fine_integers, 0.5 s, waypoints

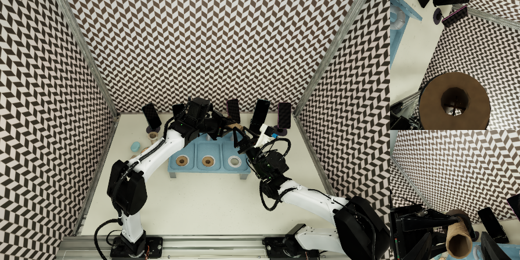R 355 -105 310, 88 41 23, 47 -69 -56, 55. L 383 -76 306, 29 -89 -35, 41 -21 89, 27. Camera -117 67 892, 63 1 -78, 0 -100 -1
35534,-10503,30974,-15660,1383,-17327,5516,38290,-7614,30555,18281,6084,-42,2705

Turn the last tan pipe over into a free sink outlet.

32465,-14007,29599,-16957,526,-16974,5574,38190,-7696,30062,18511,5700,431,1033
